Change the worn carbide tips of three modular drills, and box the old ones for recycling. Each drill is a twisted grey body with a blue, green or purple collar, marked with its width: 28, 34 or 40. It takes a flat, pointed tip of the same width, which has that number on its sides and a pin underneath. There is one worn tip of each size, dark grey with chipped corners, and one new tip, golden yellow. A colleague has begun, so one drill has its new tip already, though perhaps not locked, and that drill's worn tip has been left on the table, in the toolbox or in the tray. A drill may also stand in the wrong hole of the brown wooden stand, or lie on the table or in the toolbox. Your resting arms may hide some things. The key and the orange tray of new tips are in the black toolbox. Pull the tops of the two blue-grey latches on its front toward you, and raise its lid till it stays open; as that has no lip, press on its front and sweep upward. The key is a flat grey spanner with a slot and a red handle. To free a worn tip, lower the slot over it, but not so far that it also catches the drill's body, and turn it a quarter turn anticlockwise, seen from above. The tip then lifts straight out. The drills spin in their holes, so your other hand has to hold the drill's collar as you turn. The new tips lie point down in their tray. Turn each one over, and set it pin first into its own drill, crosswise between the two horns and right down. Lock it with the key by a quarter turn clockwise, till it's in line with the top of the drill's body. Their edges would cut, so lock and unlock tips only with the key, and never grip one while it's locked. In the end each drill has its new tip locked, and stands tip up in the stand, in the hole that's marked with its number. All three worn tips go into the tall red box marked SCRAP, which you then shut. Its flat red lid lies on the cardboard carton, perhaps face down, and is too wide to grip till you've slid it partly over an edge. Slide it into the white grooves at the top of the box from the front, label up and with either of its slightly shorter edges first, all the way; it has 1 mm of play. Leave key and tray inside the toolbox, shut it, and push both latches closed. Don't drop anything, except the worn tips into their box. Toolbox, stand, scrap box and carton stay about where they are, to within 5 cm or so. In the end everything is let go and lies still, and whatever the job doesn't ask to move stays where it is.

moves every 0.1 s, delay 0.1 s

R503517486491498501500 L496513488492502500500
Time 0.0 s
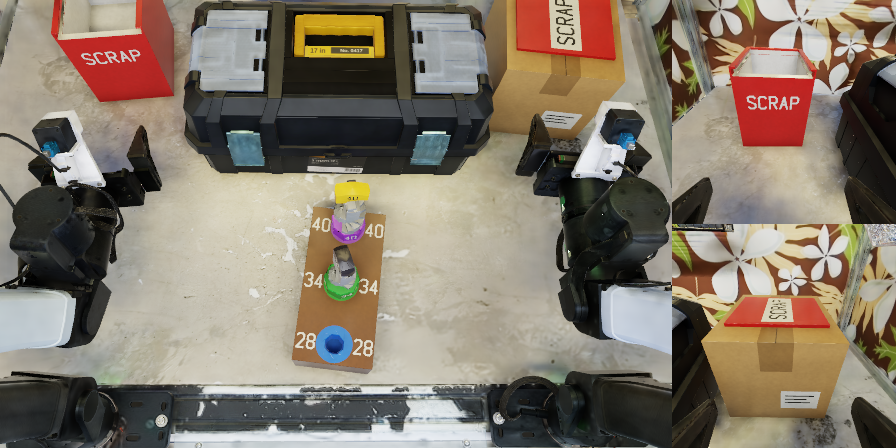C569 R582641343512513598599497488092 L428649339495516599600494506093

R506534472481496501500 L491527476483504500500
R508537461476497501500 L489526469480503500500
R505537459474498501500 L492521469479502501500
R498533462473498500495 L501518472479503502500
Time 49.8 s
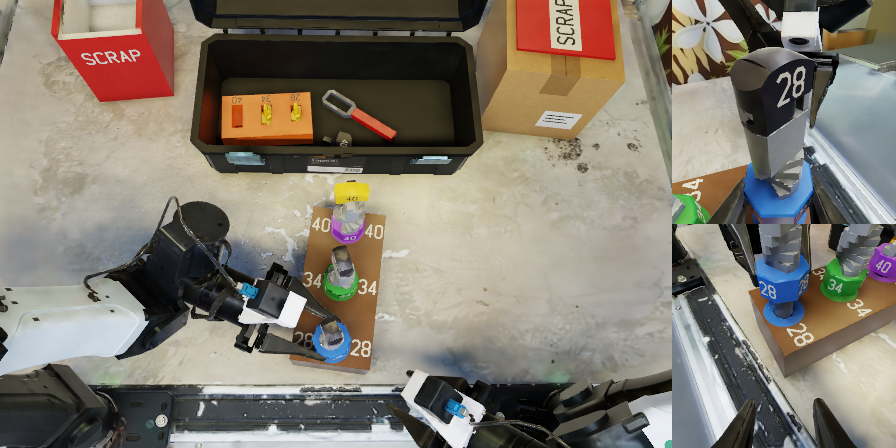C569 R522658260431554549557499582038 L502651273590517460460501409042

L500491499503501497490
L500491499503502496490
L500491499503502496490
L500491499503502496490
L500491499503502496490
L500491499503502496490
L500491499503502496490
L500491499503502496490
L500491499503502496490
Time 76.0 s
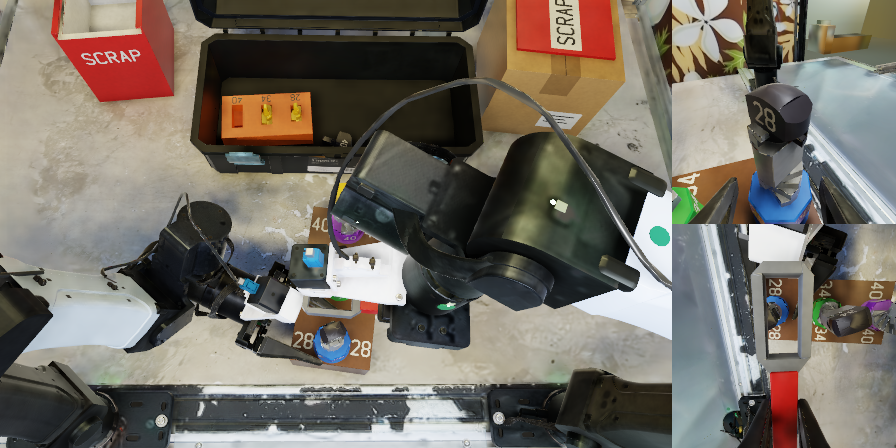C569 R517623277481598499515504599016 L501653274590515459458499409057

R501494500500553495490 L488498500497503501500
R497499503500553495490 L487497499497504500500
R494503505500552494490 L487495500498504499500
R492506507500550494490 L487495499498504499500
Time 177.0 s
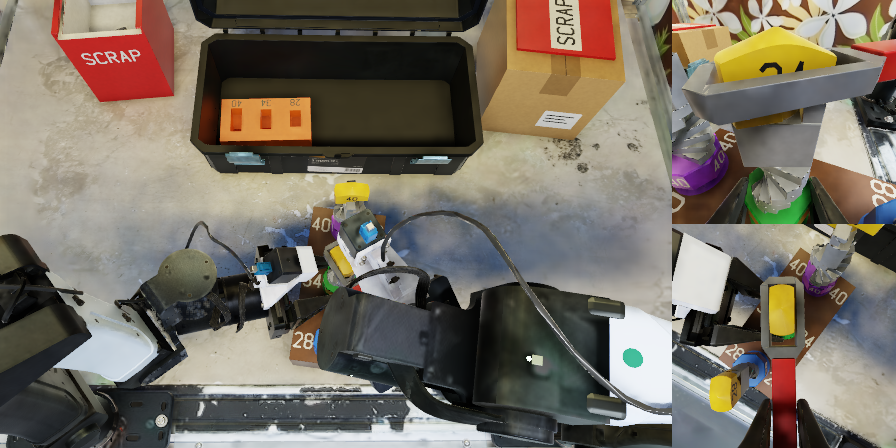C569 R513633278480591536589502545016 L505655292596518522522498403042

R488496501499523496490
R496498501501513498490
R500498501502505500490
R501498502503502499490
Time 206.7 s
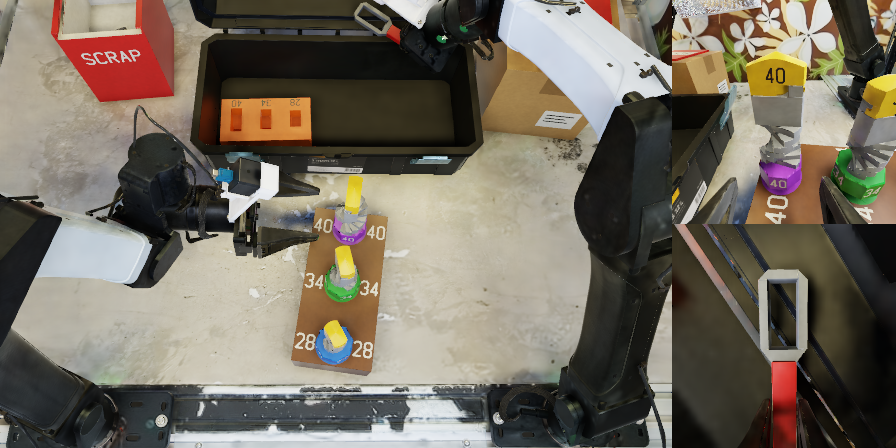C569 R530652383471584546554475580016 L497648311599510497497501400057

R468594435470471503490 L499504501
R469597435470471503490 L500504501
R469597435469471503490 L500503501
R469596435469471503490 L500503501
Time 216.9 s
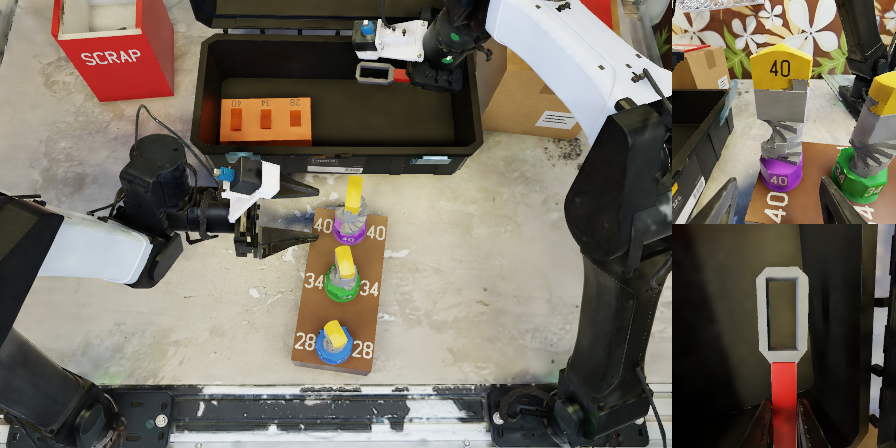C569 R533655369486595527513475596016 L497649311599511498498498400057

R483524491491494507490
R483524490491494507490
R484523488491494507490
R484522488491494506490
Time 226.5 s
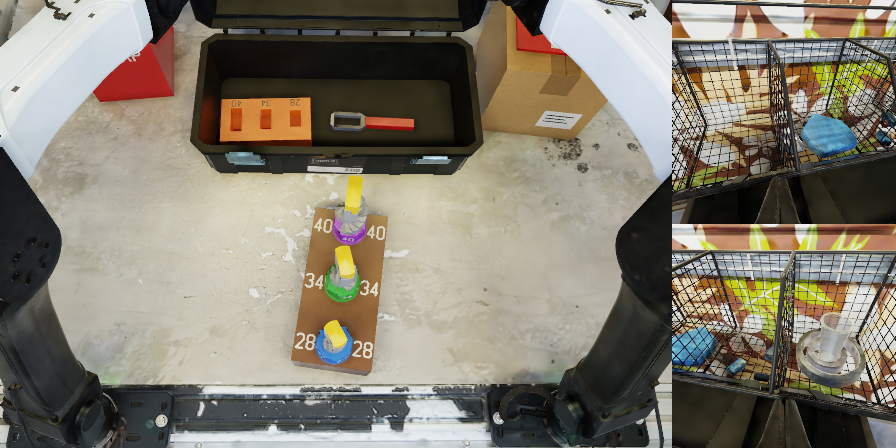C569 R536597402483525595598500518000 L474598401524517596597497476000

R499531500492499498500 L499534500491501503500
R499531500492499498500 L499534499491501504500
R499531495492499498500 L499533495491500504500
R499530491492499497500 L499532491491500504500
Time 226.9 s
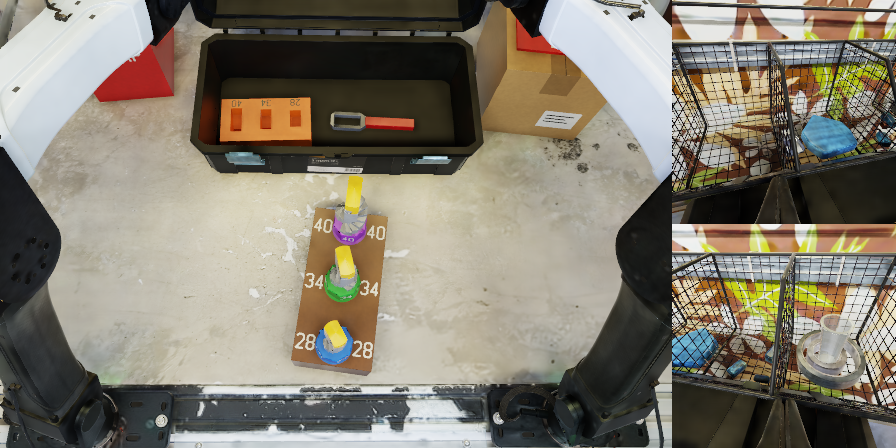C569 R536597402483524596598500518000 L474598401524515596597497476000

R499530486491499497500 L499531487490500504500
R499530483490499497500 L499532483488500504500
R499530481489499497500 L499532482487500504500
R499529481489500496500 L499531482488499504500
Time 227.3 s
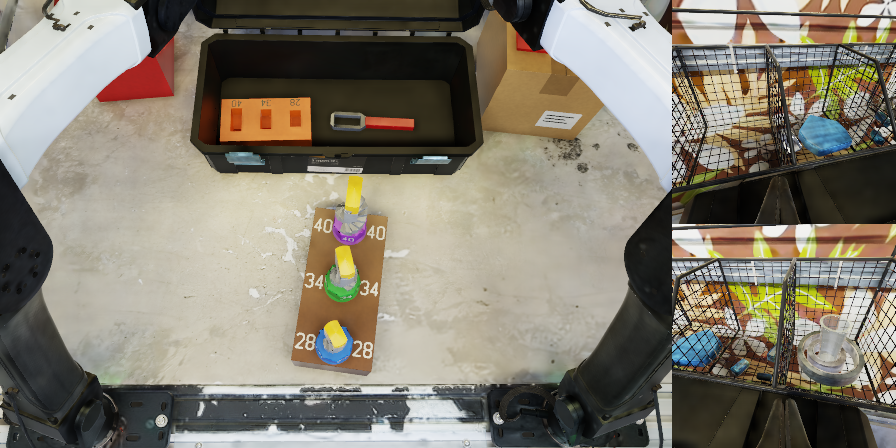C569 R536596400482521596598501518000 L474598398526513596597497475000

R499528481489500496500 L499530482488499504500
R500527481489500497500 L498529482489499504500
R501528481489501497500 L498529481489498504500
R501527481489501497500 L498528481489498504500
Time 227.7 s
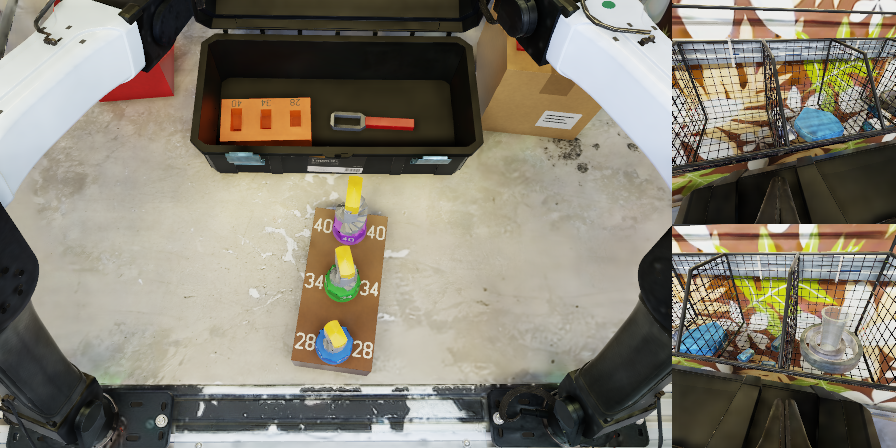C569 R536597396481522596598500519000 L474598394526514595596497474000

R501526481490501497500 L498527482489498504500
R502526482490501497500 L498526482489498503500
R502525486490502497500 L498525486490498503500
R502525490490502496500 L498524490490497503500
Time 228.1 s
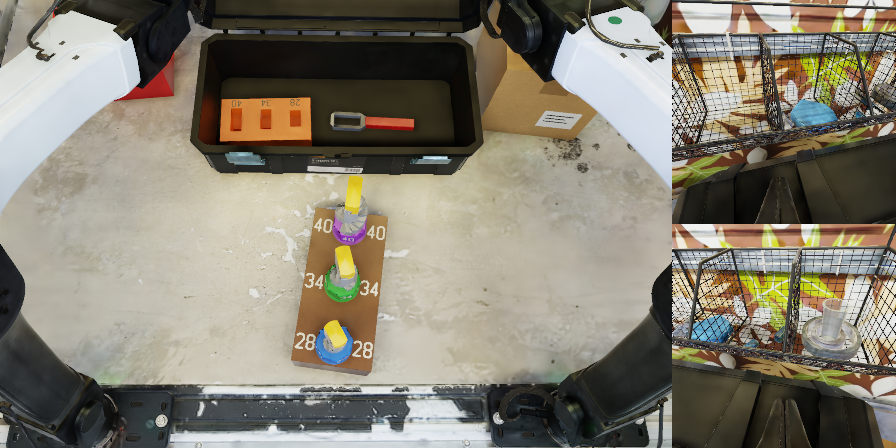C569 R536598391481523595598501520000 L474599390527515595596497473000

R502524493491502496500 L498523493491497503500
R502524493491501497500 L497523494491497503500
R502524493491501497500 L498523494491498503500
R502524494491501497500 L498523494491498503500
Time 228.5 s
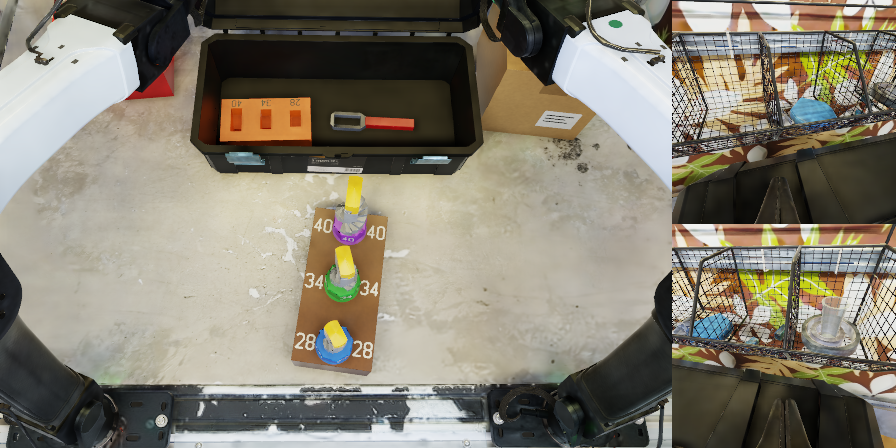C569 R536598391481523595598501519000 L474599389527515595596497473000

R502522494491501497500 L498522494491498503500
R502522495491501497500 L498522494491498503500
R502522495491501497500 L498522494491498503500
R502521496492501497500 L498522495491498503500
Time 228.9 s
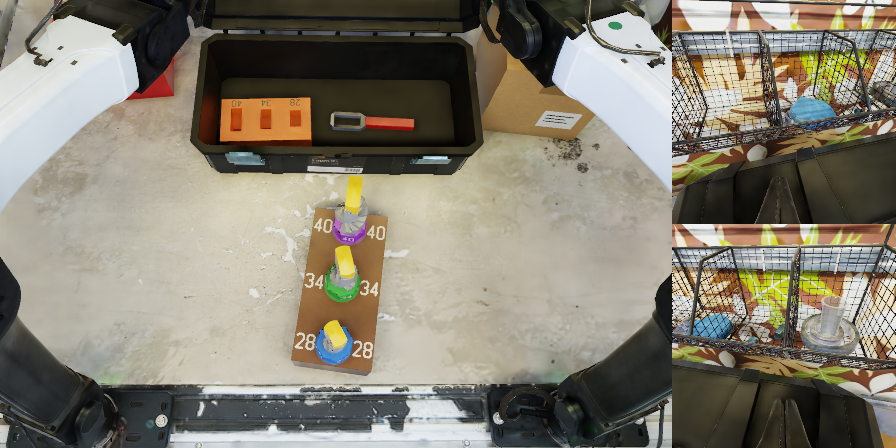C569 R536598390482523595598501519000 L474600389527516595596497473000

R502521496492500497500 L498522495491498503500
R502521496492500497500 L498521496491498503500
R501521496492500497500 L498521496492498503500
R501521496492500497500 L498521496492498503500
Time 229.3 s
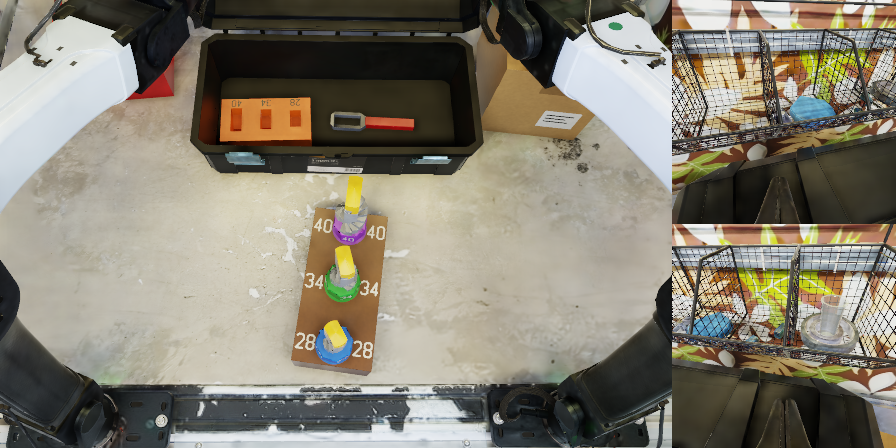C569 R536598390482524595598500518000 L474600388527516595596497474000

R501521497492500497500 L498521496492498503500
R502521497492500497500 L498521496492498503500
R502521497492500497500 L498521497492498503500
R501521497492500497500 L498521497492498503500
R501521497492500497500 L498521496492498503500
R501521497492500497500 L498521496492498503500
R502521497492500497500 L498521497492498502500
R500500500500500500500 L500500500500500500500
hold
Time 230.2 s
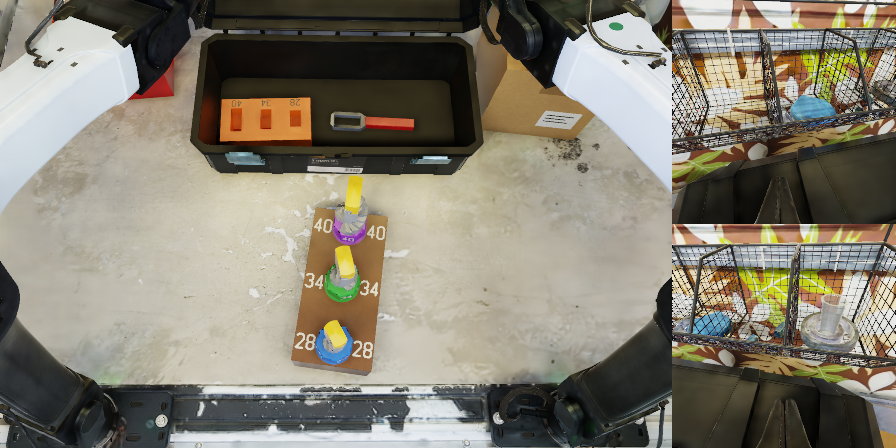C569 R536598390482524595598500518000 L474600388526516595597497474000

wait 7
R500506496498500499500 L499507496498499501500
R501512493497499499500 L498512493497499501500
R502521488493499498500 L498518489494498502500
R502530485489499496500 L497526487492498503500
R501534477483499495500 L496530483487497504500
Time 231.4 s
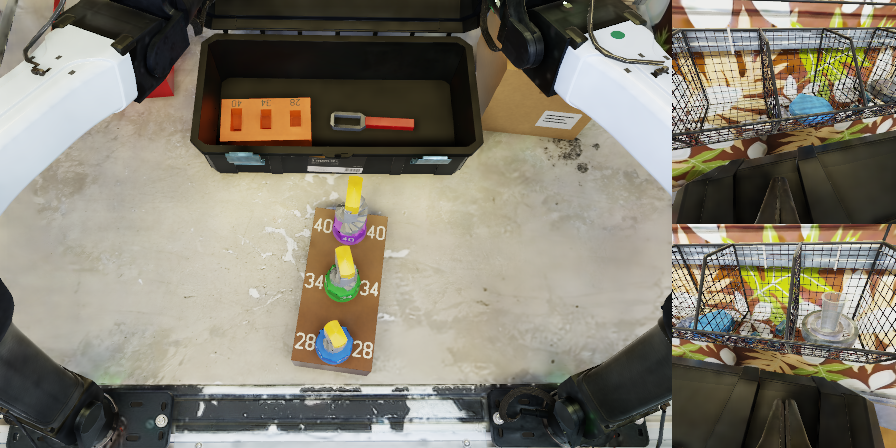C569 R536599388482524595598500519000 L474600386526516595597497474000

R502538469478499494500 L495535478482498506500
R503539462474500493500 L495537471478497507500
R505540456472501492500 L494537466476497507500
R505542452470501492500 L493538461474497507500
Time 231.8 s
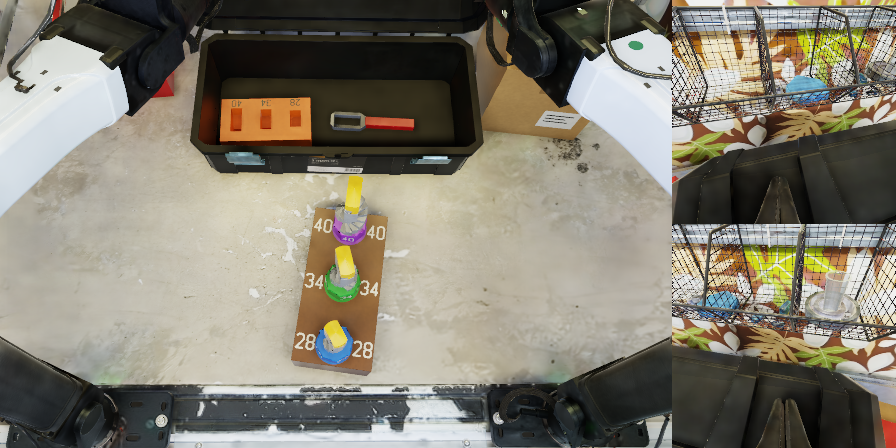C569 R536601380482534592598501519000 L474603379525526593597497474000

R505542450470501492500 L493539458473497507500
R505543451470500492500 L493540458473497507500
R505542452470500492500 L492539459474497507500
R505543454471500492500 L492539462475497507500
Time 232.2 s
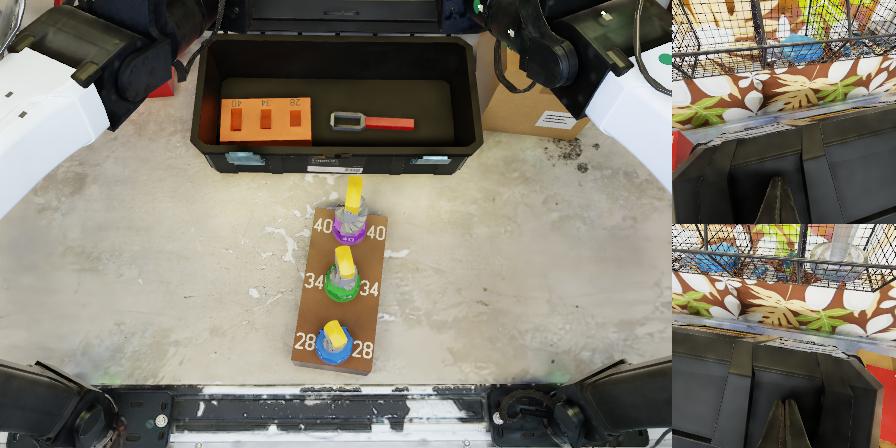C569 R536606368484553583598500519000 L474607367524544586597496475000

R504542456473500493500 L492538464476497507500
R504541460475500494500 L492536468478497507500
R502537465477500495500 L492533472480496507500
R500532476482500497500 L492528479483496505500
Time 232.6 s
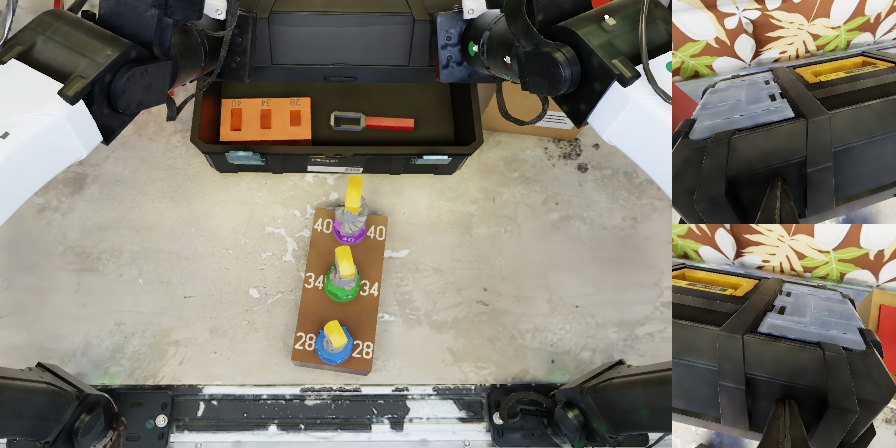C569 R536618353487574566598498520000 L474617352522567571596496474000

R498526485487501499500 L493523485486495504500
R496517495496502501500 L495515495492494502500
R494506503505502504500 L497505503498493501500
R492497508511502506500 L498495509505493498500
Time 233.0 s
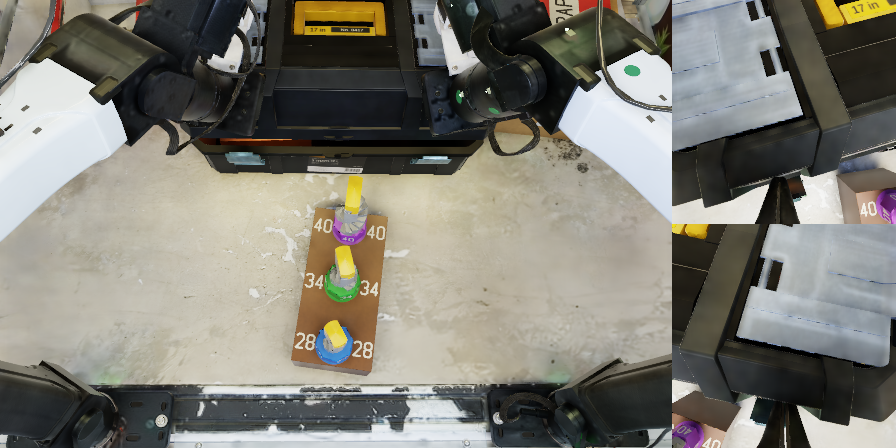C569 R538635341494590543598496521000 L473633339516587547596497473000

R489490511514501507500 L502488514510494496500
R486479518518500509500 L508486512512496494500
R484474519519500510500 L512485513513498492500
R484472520518499510500 L512487512513499492500
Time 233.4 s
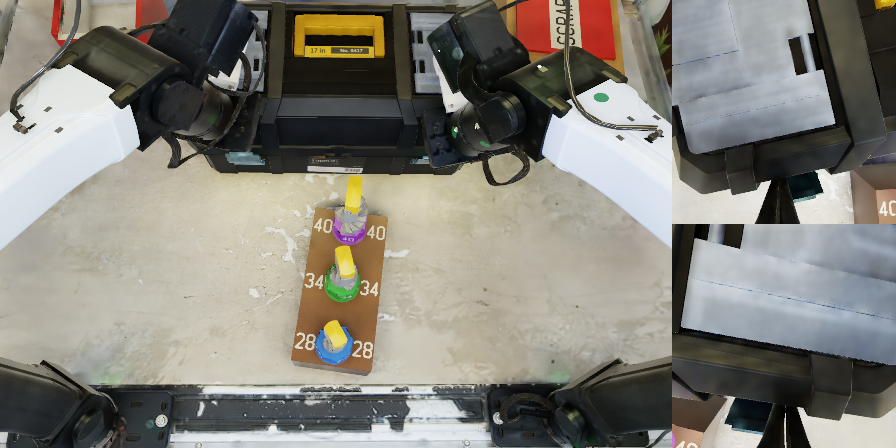C569 R540645336499593538598493520000 L470639337510589544598500478000

R483473520518499510500 L511492511511499493500
R483473520517499510500 L511496509509499494500
R483472520517499510500 L510499507507499495500
R483472520517499510500 L510502505506499496500
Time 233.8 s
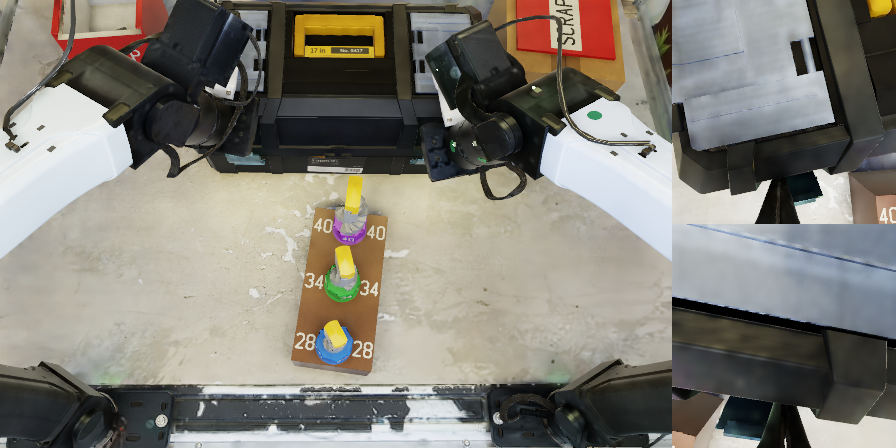C569 R541648334499592538598493520000 L470639337511587548598499479000

R483475518516499510500 L510505504504500496500
R483474518515499509500 L510508502503500496500
R484472519514499509500 L510511500501500496500
R486467510512499508500 L510510500500501497500
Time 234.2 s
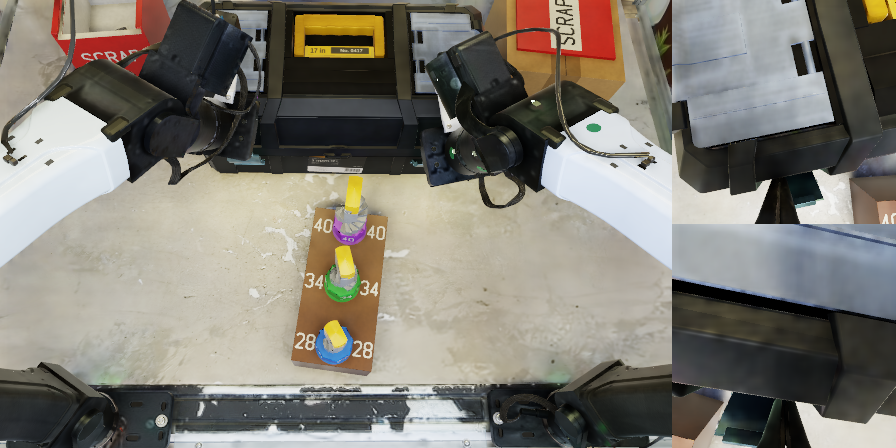C569 R540649334498592540598494519000 L470639337511584552598499480000

R487463500510499507500 L509510500499501497500
R486454495512499508500 L507505490498501498500
R484447493514498509500 L506500480497500499500
R483453501514498510500 L507489477501500497500
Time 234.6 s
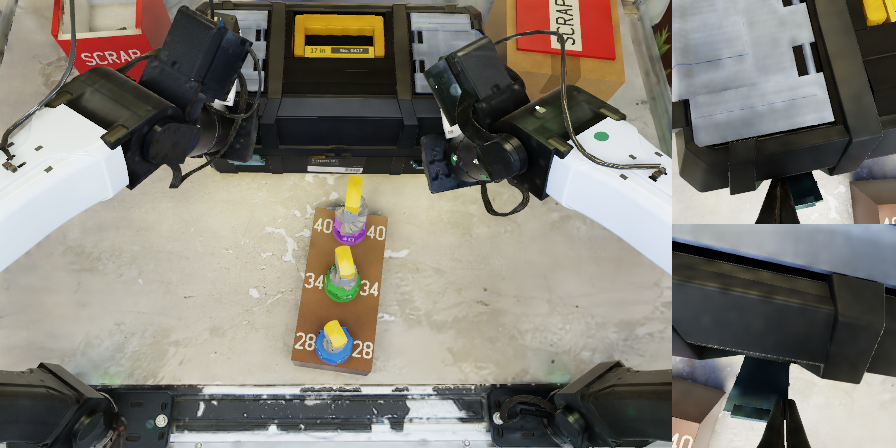C569 R540646330499592540598493519000 L470640336511584553598500481000

R486461509513499509500 L510473481508499494500
R483461518523501511500 L519452492528499486500
R477456522534502514500 L523446494541499481500
R470457509543500518500 L526459487545502477500
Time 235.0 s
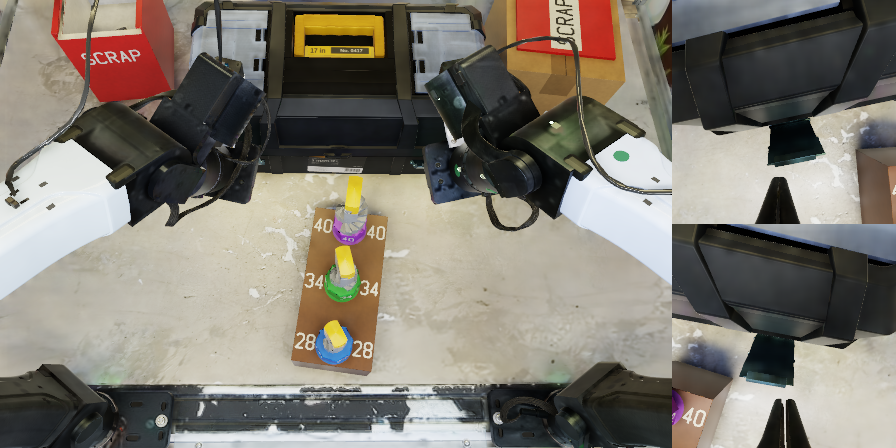C569 R540644325498590543598492520000 L469645323508587549598503479000

R465456499548498522500 L531466487547503474500
R467468497543495523500 L528475502538505477500
R471477500537494523500 L525477518530505479500
R479479516528496520500 L516473535521500482500
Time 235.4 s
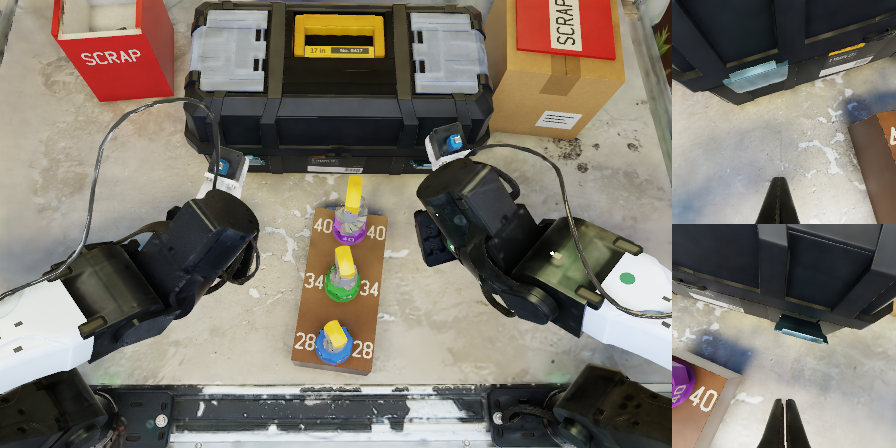C569 R536651314488574566596492527000 L470655311518572568595505470000

R484478526522496517500 L510474539516498486500
R488471535518498515500 L514468532514500486500
R493472537515500513500 L520465524514502486500
R488469530514499512500 L524461518514504486500
